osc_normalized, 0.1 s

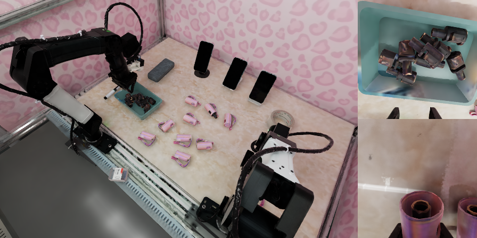R 195 -312 31, 9 1 -100, 2 -100 -1, 31. L 219 279 119, 7 -2 -100, -3 -100 2, 28. Camera -169 -224 733, 49 31 -81, 53 -84 0

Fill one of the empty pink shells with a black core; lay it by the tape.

[-0.001, 0.000, -0.007, -0.001, 0.005, 0.000, 1.00, -0.003, 0.009, -0.016, 0.004, 0.015, 0.001, 0.37]
